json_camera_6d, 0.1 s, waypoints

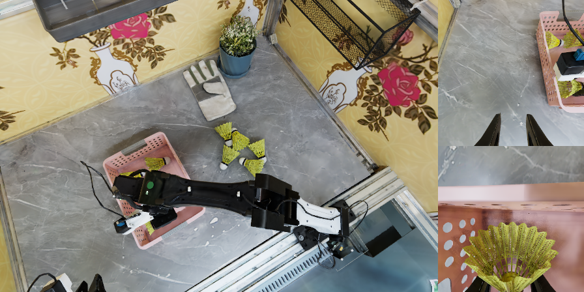R -181 217 679, -20 60 77, -54 -73 43, 39. L -287 310 503, -36 -39 85, 88 -45 17, 30. Camera 754, 1 -34 -94
{"right": {"position": [-0.181, 0.217, 0.679], "rotation": [-0.820, 0.330, -0.468, -0.537, -0.729, 0.426], "gripper": 0.039}, "left": {"position": [-0.287, 0.310, 0.503], "rotation": [-0.316, -0.805, -0.501, 0.879, -0.448, 0.165], "gripper": 0.030}}

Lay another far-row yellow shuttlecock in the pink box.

{"right": {"position": [-0.186, 0.220, 0.687], "rotation": [-0.804, 0.328, -0.496, -0.556, -0.709, 0.433], "gripper": 0.050}, "left": {"position": [-0.287, 0.310, 0.504], "rotation": [-0.315, -0.806, -0.501, 0.877, -0.449, 0.171], "gripper": 0.030}}
